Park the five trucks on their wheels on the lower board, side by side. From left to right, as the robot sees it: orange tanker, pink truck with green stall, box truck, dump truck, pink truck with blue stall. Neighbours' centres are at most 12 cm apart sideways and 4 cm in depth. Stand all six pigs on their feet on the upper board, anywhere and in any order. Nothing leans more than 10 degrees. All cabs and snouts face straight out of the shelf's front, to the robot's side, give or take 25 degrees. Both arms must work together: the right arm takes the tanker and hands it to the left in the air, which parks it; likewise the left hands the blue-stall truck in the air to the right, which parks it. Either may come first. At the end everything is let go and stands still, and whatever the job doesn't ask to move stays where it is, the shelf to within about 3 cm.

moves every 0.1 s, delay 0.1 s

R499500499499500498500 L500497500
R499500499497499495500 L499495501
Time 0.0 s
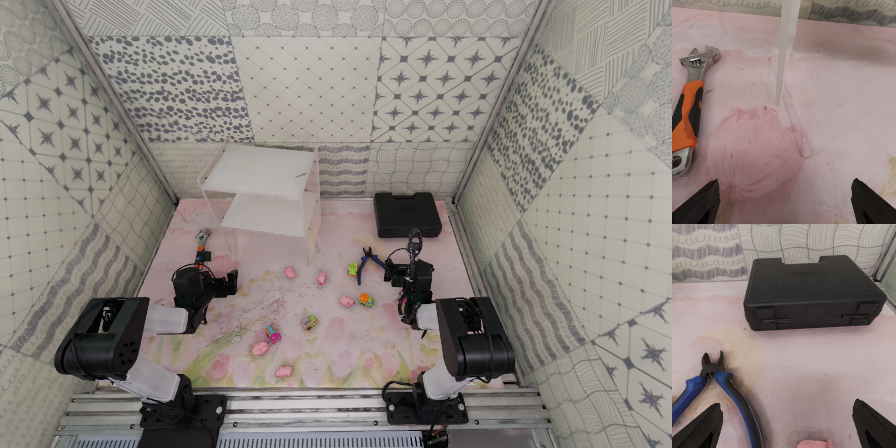C551 R555704381501542591600501498094 L410713373506553585600492497093

R498503495492497489500 L498489499498500500500
R497504492488495483500 L498482499497500500500
R493502490483490476500 L498470500497501500500
R491503488478487471500 L498464500497501500500
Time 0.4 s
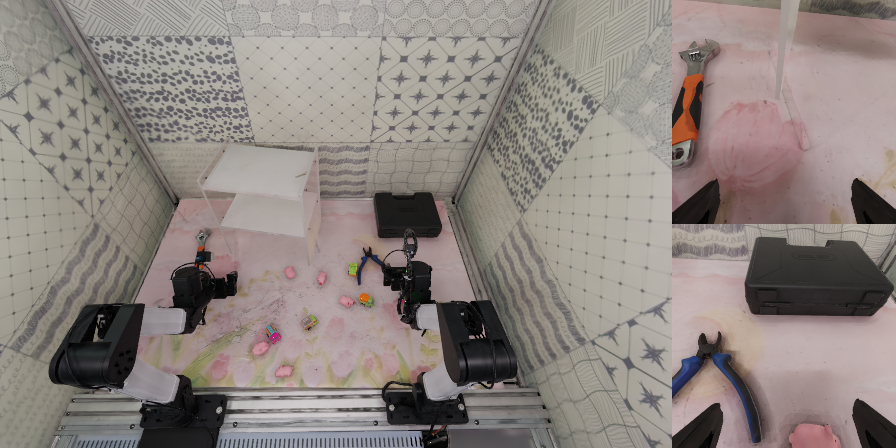C551 R554707379502550587600492502094 L410712372507555583600492498093

R487503486473482469500 L497462499497501500478
R485505483470479468500 L497463498497501500478
R482504482469477471500 L497467500499501500477
R479504482469476473500 L498470503501501500488
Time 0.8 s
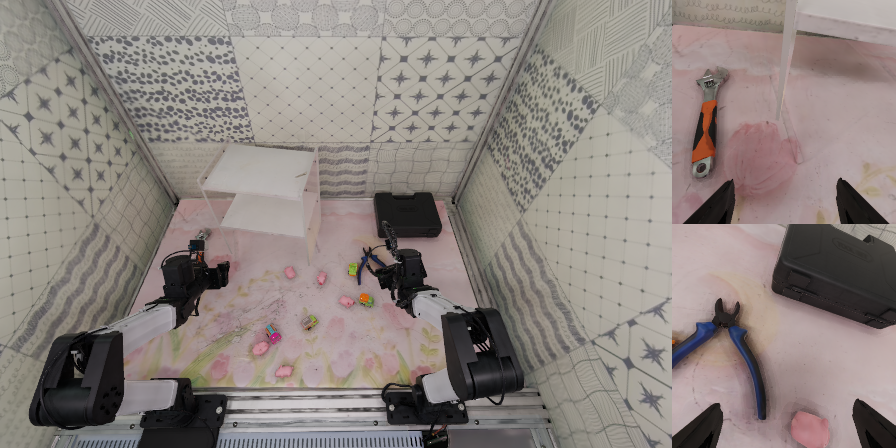C551 R548706377502566575592469524094 L409699373507555583600491498069

R476502481469475476485 L499480503502501500494
R475503480468475478485 L499484504503501500500
R474504476466475480477 L499488504504501500500
R474504472466475481484 L499487505504501500500
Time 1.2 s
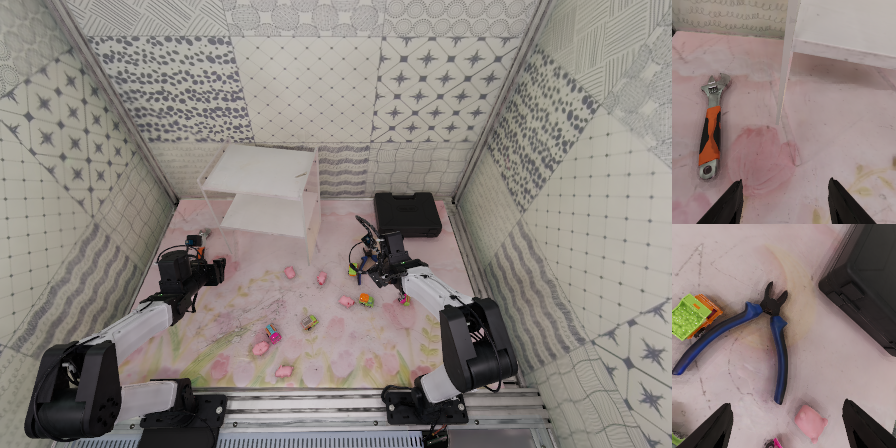C551 R539703376501582557574461555076 L409696373507555583600491498061

R474506467464475482476 L499488505504501500500
R475509461463475482484 L499488504504500501500
R479512454461475480490 L499488504504500501500
R482513447460476479500 L499488505504500501500
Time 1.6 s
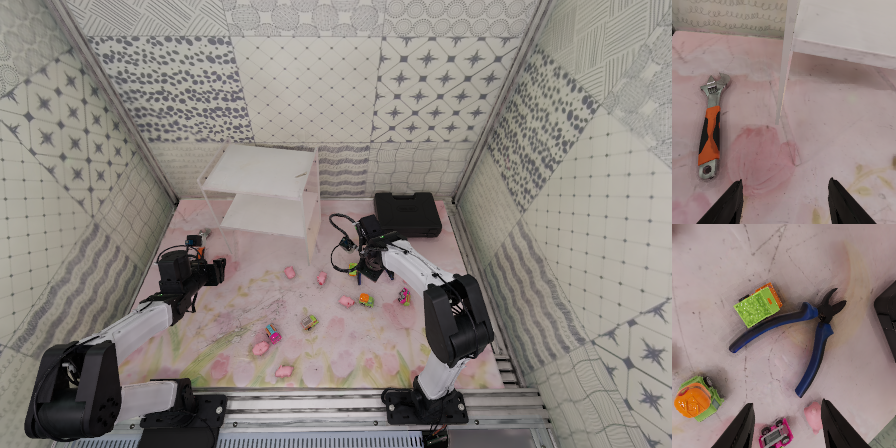C551 R528703372505595532551470580049 L409696373507555583600491498061

R490512447463479480500 L499489504504500501500
R497509450466483481500 L499488504504500501500
R504504459474488485500 L499489504504500501500
R506500468481491488500 L499489504504500500500
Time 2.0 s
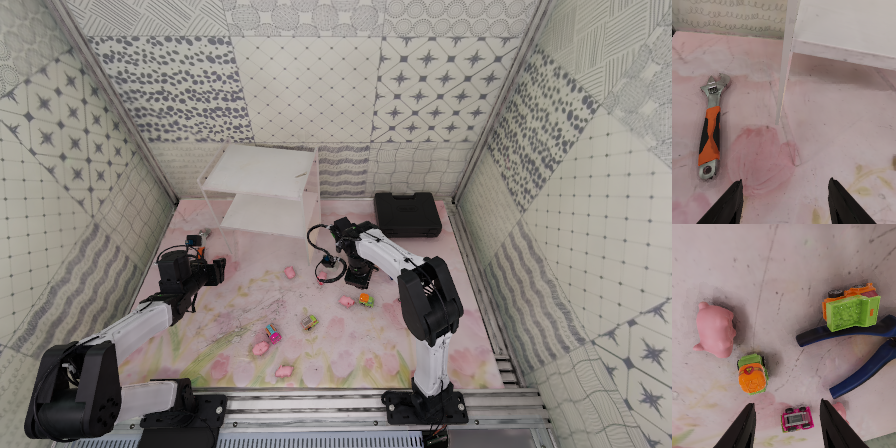C551 R521707361517598504530491595047 L409695373507555583600491497061

R508497477487494491500 L499491504503500500500
R507496484491496493500 L499493504
R506497489493497495500 L499495503
R506498490494497495500 L499498501
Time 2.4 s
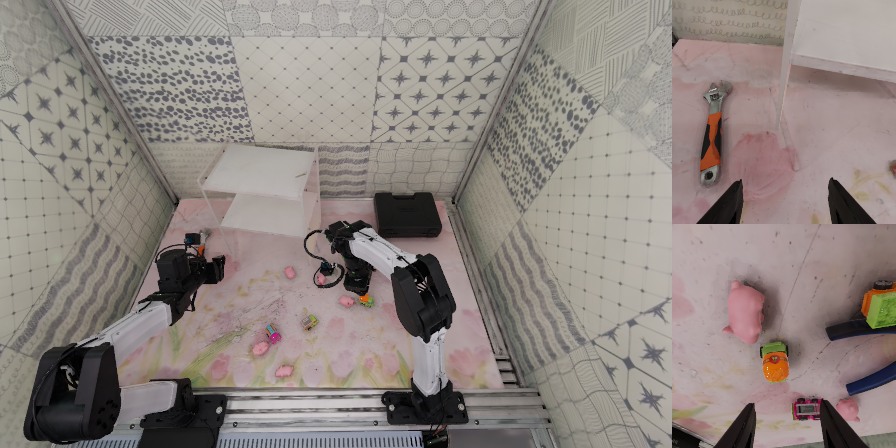C551 R522708357522597496526498597047 L409693374507553585600491497061

R505498491495497496500
R505498491495498496500
R504498492496498497500
R503498495497499497500
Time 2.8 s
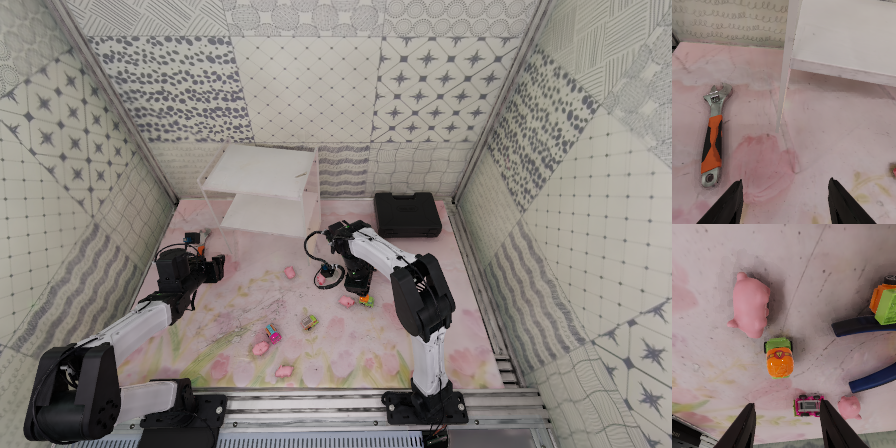C551 R523707355524597494524500597047 L409693374507552585600491497061

R502499497
hold
hold
hold
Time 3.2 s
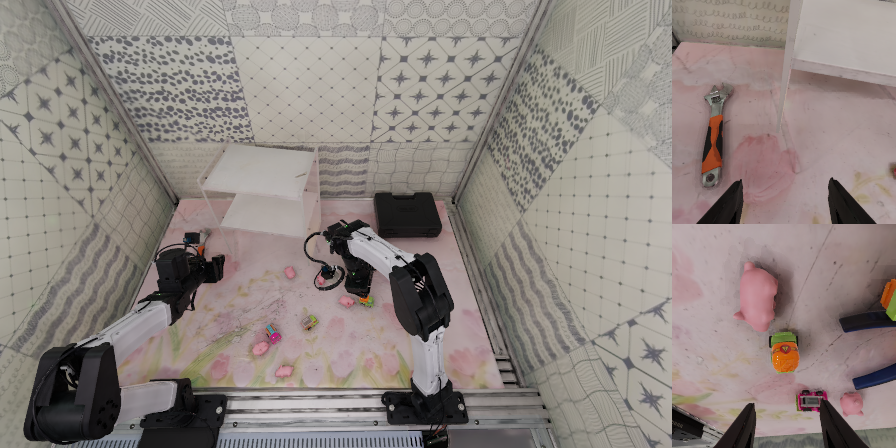C551 R524707354526596492523502597047 L409692374507552585600491497061

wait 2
R499505500 L507504497500503500500
R498511501501499500500 L513506495501506500500
R496521502502498500500 L528506491503514501500
R495530503503498500500 L541508487505520501500
R495534503 L558508479508529501500
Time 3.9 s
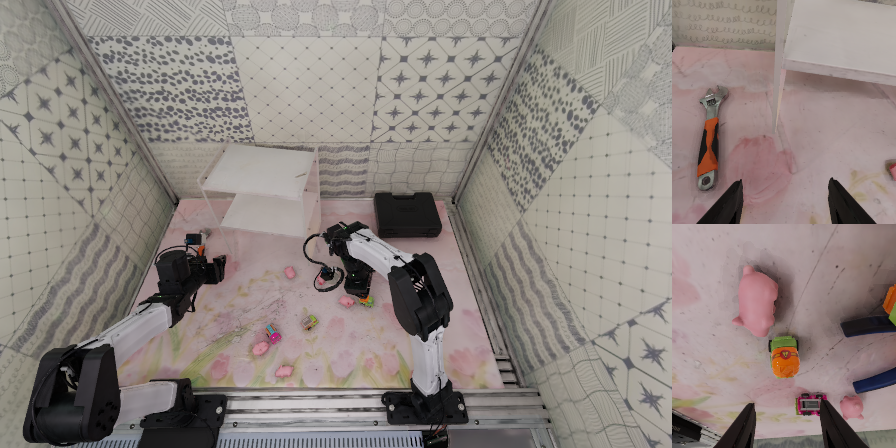C551 R523709354527596493522501597047 L412693373511550586599492492061

R495534504 L568508473510535500500
R496527503502500501500 L575510463511541500495
R498521501 L578511457512544499495
R499513500500500500500 L576512452511544499488
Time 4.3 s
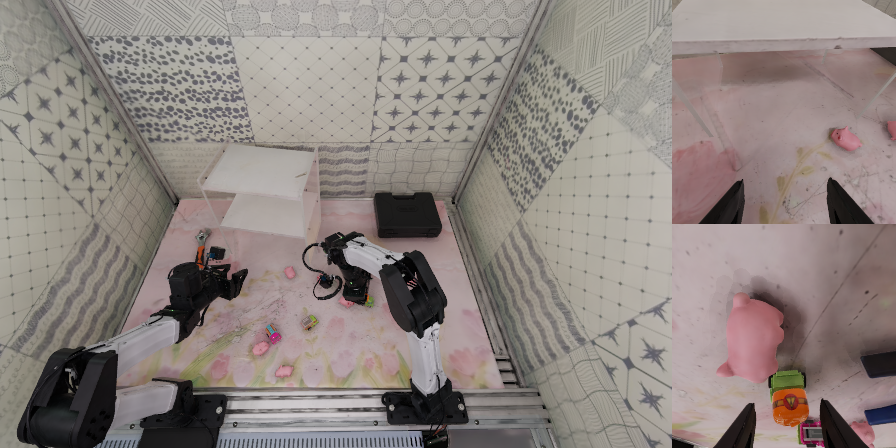C551 R522718354528596493521501598047 L431697365539544581591494459058

R500507498 L572513450510544498491
R500504499 L562513453507539499494
R499502500 L553513455505534499500
R499501500 L539509464504526499500
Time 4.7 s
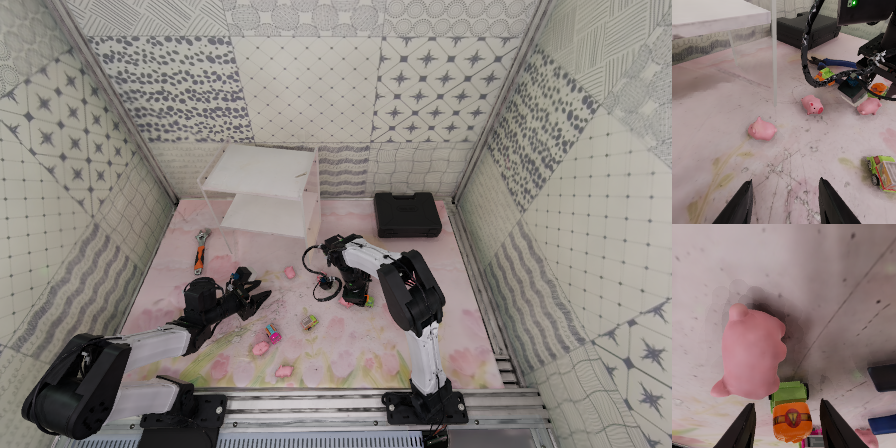C551 R522720353528596493521501598047 L452700351570537561566498425047

R499500501 L527509471502520499500
R499499501501500501486 L515508481500512500500
R499499501501500501486 L508507487499507500500
R499498501501500501478 L504508490498504500500
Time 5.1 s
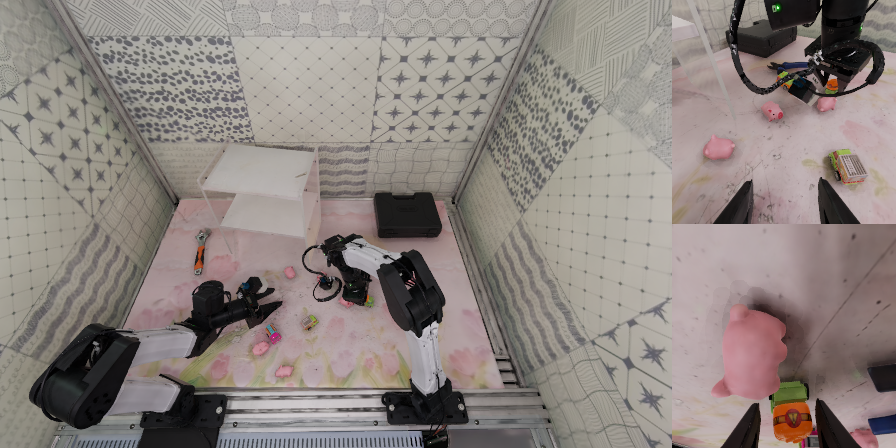C551 R522720353528596493521501598038 L459700345580534550552502415047

R499498502501500501485 L503509491497504501500
R499498501501500501492 L503510491497503501500
R499498502501500501495 L503511491496503501500
R499493502501500501495 L502511491496503501500
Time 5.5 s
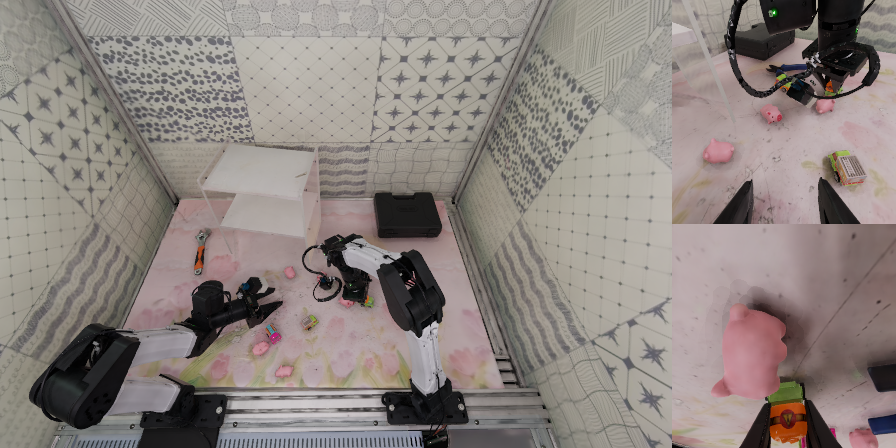C551 R522720353528596493521501598025 L460700345581533549551503414047

R499489501500500501495 L502510492496502501500
R499478500500500501505 L501508494497502501500
R500469499 L501505496
R498458494500505501500 L500503498
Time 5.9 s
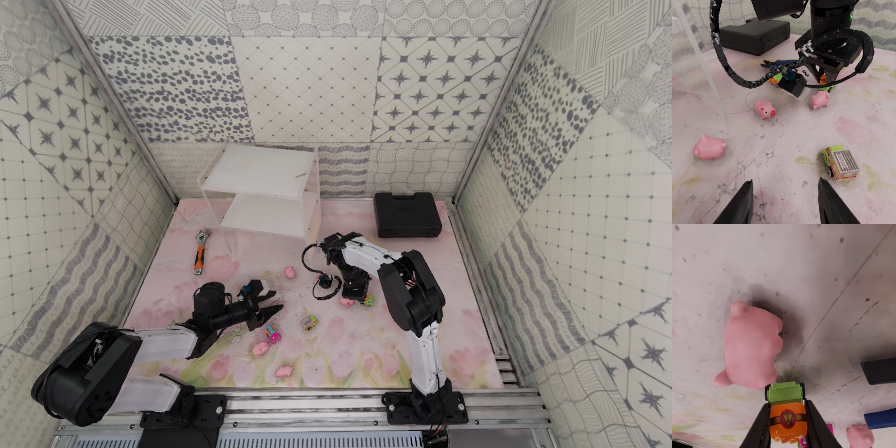C551 R522718354528596493521501598025 L460702344581535547549501413047

R495449489500510502500 L499502499
R479449487504526504500 L499502499
R465453484507541506500
R457466484508550508500
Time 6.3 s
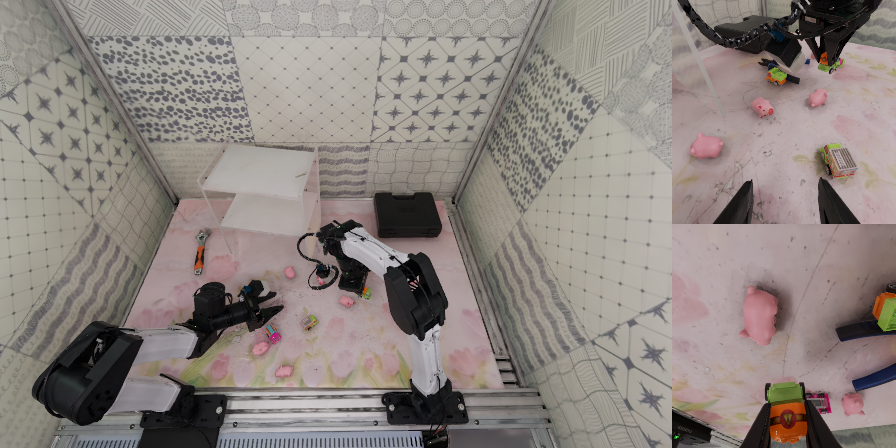C551 R518705354526596494531498595025 L461702343582535546549500413047

R457478485508554509500
R461490488506556509500
R462497491504556509500
R462502494502556509500
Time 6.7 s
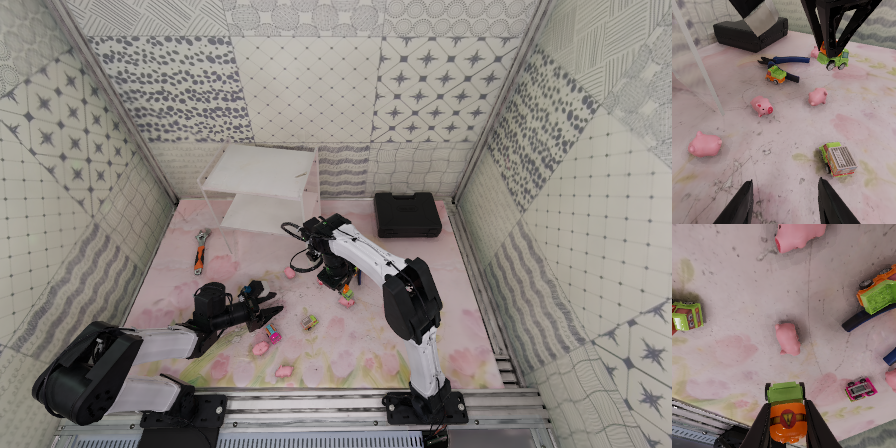C551 R504697351514599495570493571025 L460703343582536546549500413047

R462506495501556509500
R464508497499557509500
R464508499499557509500
R462507502497558509500
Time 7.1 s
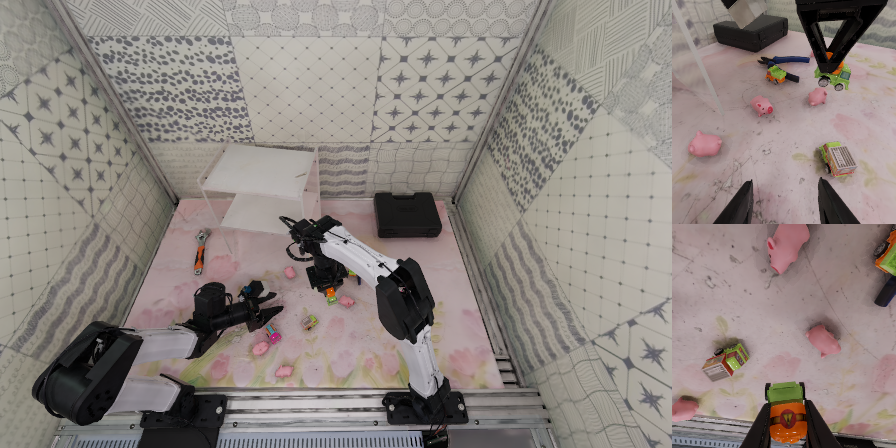C551 R495698349505599491596497527025 L460703343582536546549500413047

R460507503496558509500
R460507504494559508500
R460508505492559508500
R462507506491558507500
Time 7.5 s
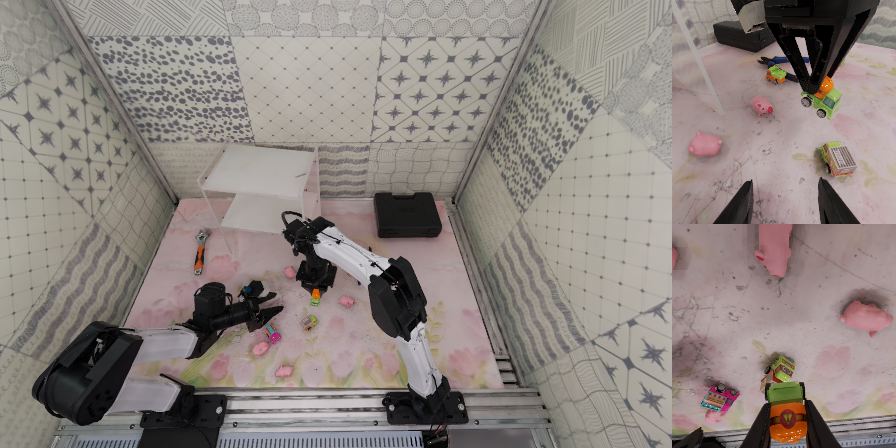C551 R485701350494599488597503474025 L460703343582536546549500413047

R463507506490556506500
R467505505490549505500
R471504505491543505500
R478503504493533504500
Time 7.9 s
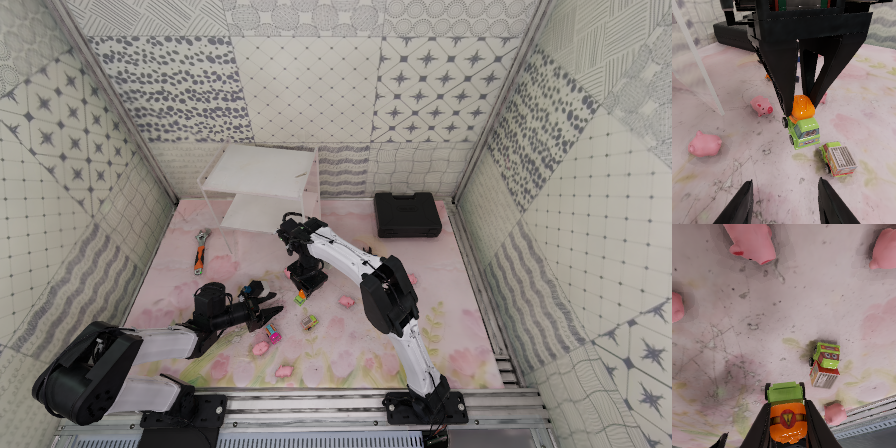C551 R477703351484598485572501431025 L460703343582536546549500413047

R483502504494525504500
R487501504496516503500
R489501504498509503500
R492501503499505502500
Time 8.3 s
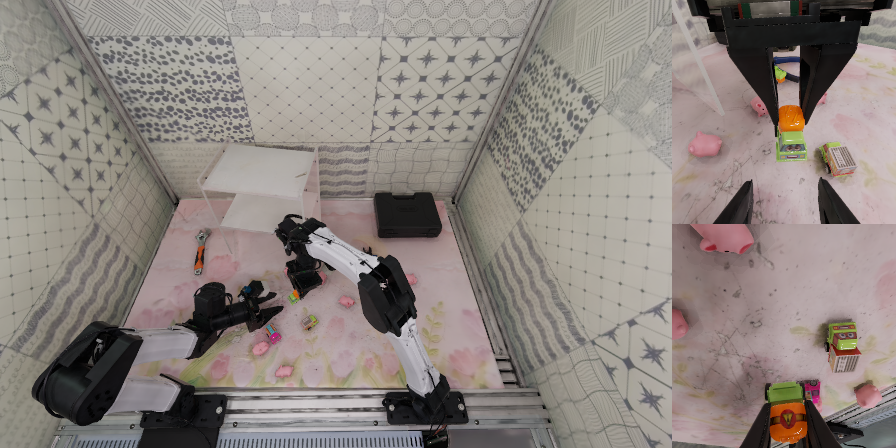C551 R474703351480597484555498417025 L460703343582536546549500413047

R493501503500504502500
R494502502500503502500
R494502502500502502500
R495502502
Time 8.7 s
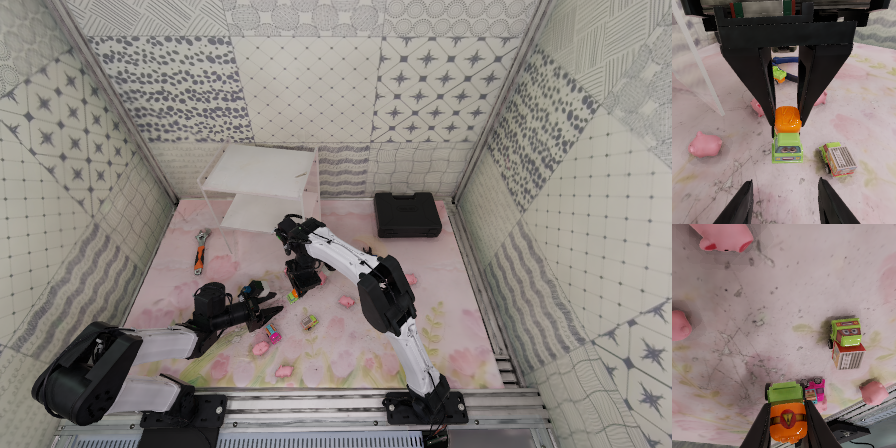C551 R473703352479596485553498415025 L460702343582536546549500413047

R497502501
R498501501
hold
hold
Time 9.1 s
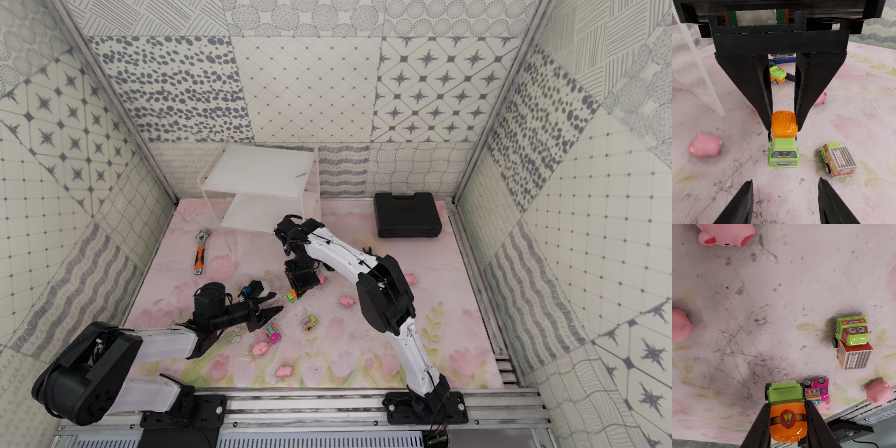C551 R472704352478596484552498415025 L460702343582536546549500413047

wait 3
L506502504503498498500
L511505507506496497500
L517509512508494496500
L519507518510491495500
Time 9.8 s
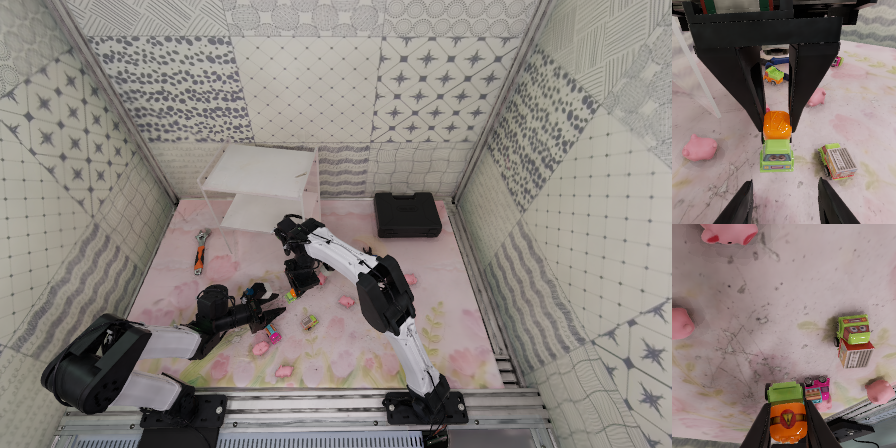C551 R472703352477596485552499415025 L463705342582535546548502412047

L516498522511491494500
L511490522510492494500
L506484520508493494500
L504483518507495495500
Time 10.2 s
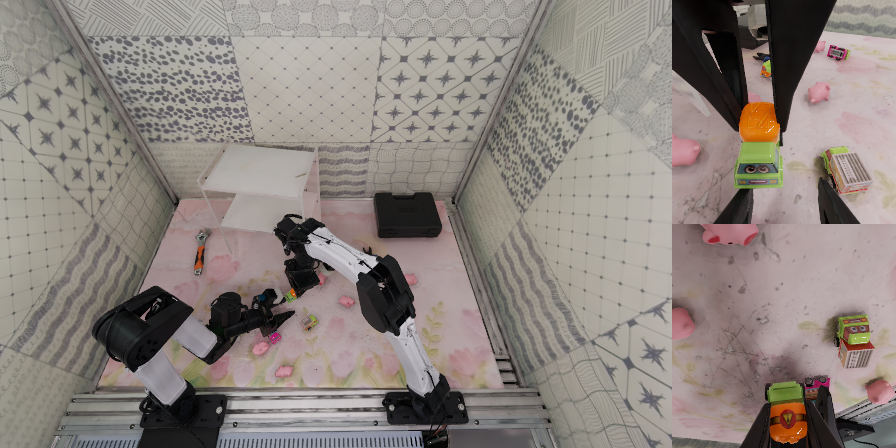C551 R472703352477596485552499415025 L468711344580534549551505414047

L503483516506496495500
R501501498 L504484515506497495500
R501501498 L504484515506497495500
R501501498 L504484514506497495500
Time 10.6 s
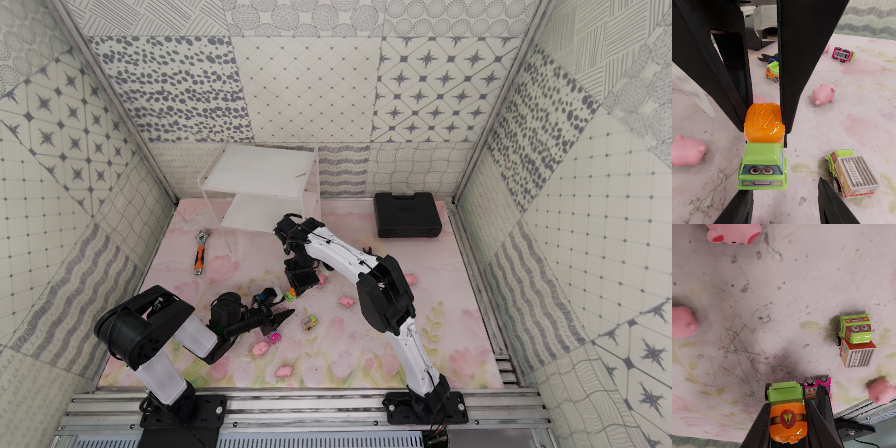C551 R472703352477596485552499415025 L467711345580533551552505415047

R501501498 L504484513506497496500
R501501498 L503484511507498496494
R501501497 L503484509507499496494
R501501496 L504485507507500496488
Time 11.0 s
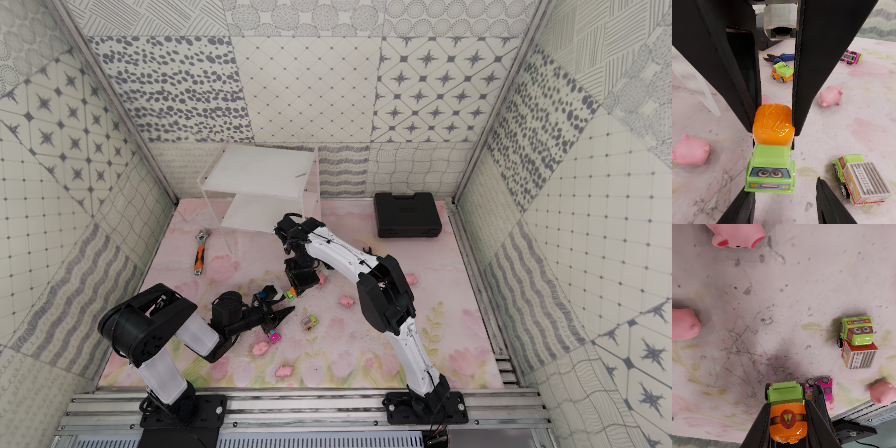C551 R472703353477596486552500414025 L467711346578533553555504416042

R500501496 L504485505506501497491
R500501496 L504485504506501497495
R499501497 L504485503506502497500
R499501497 L504486503505502497500
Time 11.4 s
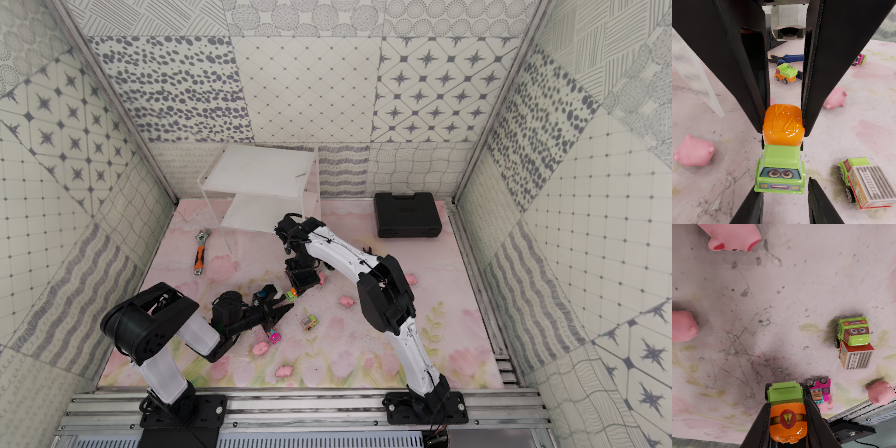C551 R472703353478596485551499414025 L467711347578532554556504417033

R499501497 L504486503505502497500
R498502497 L504487502505502497486
R498503496 L504488501505502498486
R497503497 L504489500504502498492
R497505494 L503490500504502498500
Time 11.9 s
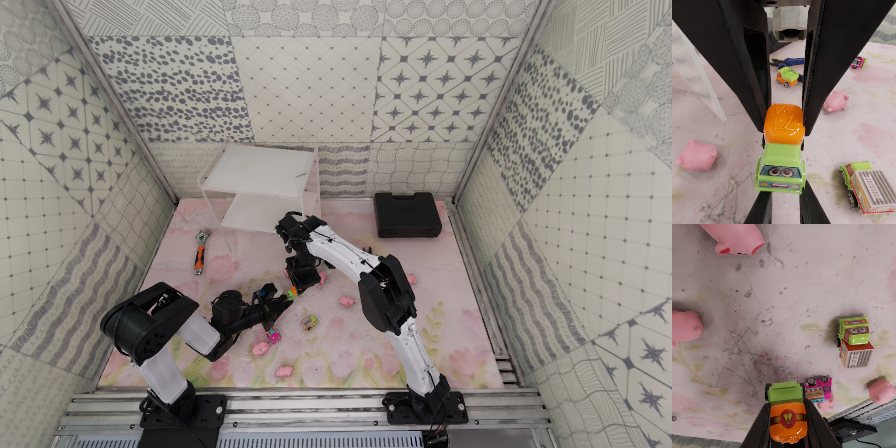C551 R473702353477596486551500414025 L467710348578531554556505417020

R497505494 L503491500503501498500
R497506495 L503492500503501498500
R497506495 L502492501503501498500
R497507495 L502493501503501498500
R497507495 L502493501503501498500
R497507495 L502493501503500498500
R497507495 L502493501503500498521
